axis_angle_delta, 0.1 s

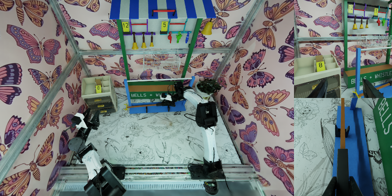R 475 -69 97, 1 76 -65, 99 7 10, 17. L 257 364 328, 92 -27 27, -28 -96 -1, 50. Camera -115 62 903, 63 0 -78, -1 -100 -1

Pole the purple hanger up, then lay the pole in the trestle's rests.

right position: -0.8 0.1 -0.4; rotation: 0.23 0.96 0.16 2.6; gripper: 0.0
left position: 0.0 0.0 0.0; rotation: -0.32 0.71 -0.63 0.1; gripper: 5.0
